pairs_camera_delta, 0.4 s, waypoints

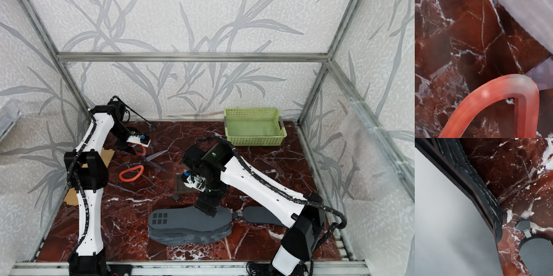R 22 210 727, 0 65 76, 50 -66 56, 85. L -325 43 1008, 29 57 77, -26 82 -51, 57. Camera 888, 0 -64 -76

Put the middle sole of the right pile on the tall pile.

R: position x=+60 y=-3 z=+22 rotation rx=-0.3 ry=+10.9 rz=+10.9 grip=+1 | L: position x=-3 y=+57 z=+40 rotation rx=-7.2 ry=-2.0 rz=+1.7 grip=-41
